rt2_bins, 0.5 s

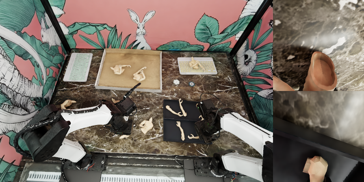R 143 -256 16, -2 1 -100, -94 -33 1, 12. L 144 115 25, -3 -23 -97, -9 -97 23, 29. Camera -119 46 831, 54 3 -84, 5 -100 -1

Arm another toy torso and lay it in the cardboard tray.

0 131 129 147 128 129 128 255 129 128 146 126 133 133 255
